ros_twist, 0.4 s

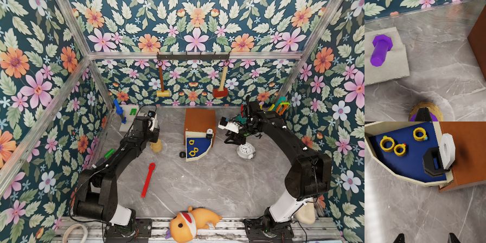R 359 -154 179, 16 55 -82, 96 -28 0, 40. L 424 222 159, 76 -18 -63, -26 -96 -4, 0. Camera -119 66 889, 64 1 -77, 0 -100 -1

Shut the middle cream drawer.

right_twist: {linear: {x: 0.000, y: 0.000, z: 0.000}, angular: {x: 0.00, y: 0.00, z: 0.00}}
right_gripper: {position: 0.040}
left_twist: {linear: {x: -0.047, y: -0.096, z: -0.044}, angular: {x: 0.03, y: 0.26, z: -0.08}}
left_gripper: {position: 0.000}
